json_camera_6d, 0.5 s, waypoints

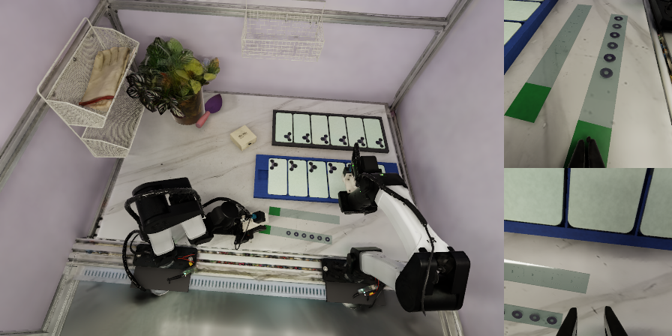R 317 133 896, -4 38 93, 100 -4 6, 21. L 35 208 924, 85 17 49, 10 87 -48, 2. Camera 919, 2 -49 -87
{"right": {"position": [0.317, 0.133, 0.896], "rotation": [-0.059, -0.926, 0.374, 0.997, -0.039, 0.062], "gripper": 0.021}, "left": {"position": [0.035, 0.208, 0.924], "rotation": [0.510, -0.457, -0.728, 0.101, 0.873, -0.477], "gripper": 0.002}}

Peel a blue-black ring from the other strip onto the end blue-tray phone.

{"right": {"position": [0.272, 0.192, 0.875], "rotation": [-0.042, -0.879, 0.475, 0.998, -0.020, 0.051], "gripper": 0.020}, "left": {"position": [0.031, 0.212, 0.928], "rotation": [0.534, -0.463, -0.708, 0.103, 0.866, -0.489], "gripper": 0.002}}
